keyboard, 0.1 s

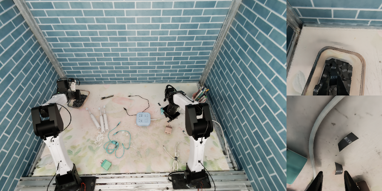R 179 857 517, -4 100 1, 63 3 -78, 36. L -490 798 692, -5 69 72, 100 0 7, 13. Camera 881, 0 76 65, 100 0 0

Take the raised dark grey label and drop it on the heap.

R> s1 L> x13
